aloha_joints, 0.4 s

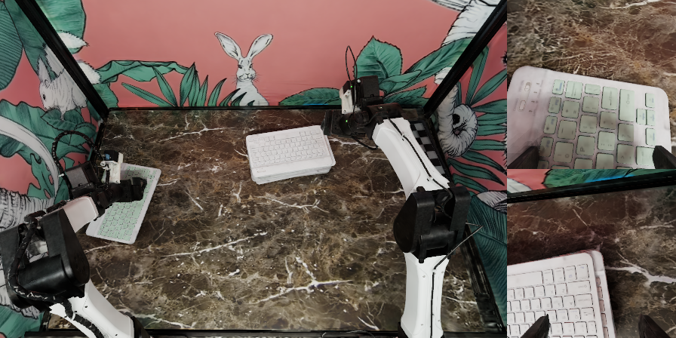R joints 9 134 124 -47 -9 13, 575 -192 129, 50 22 -84, 2 -97 -25, 67. L joints 25 114 61 0 23 17, 446 425 26, 66 -14 -73, -7 -99 14, 88. Camera 38 31 865, 48 2 -88, 0 -100 -2
[0.437, 1.997, 1.057, 0.003, 0.402, 0.304, 0.97, 0.160, 2.344, 2.159, -0.822, -0.158, 0.228, 0.73]

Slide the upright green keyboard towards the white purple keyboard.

[0.289, 1.937, 0.939, -0.029, 0.414, 0.250, 0.97, 0.160, 2.344, 2.158, -0.821, -0.158, 0.228, 0.73]
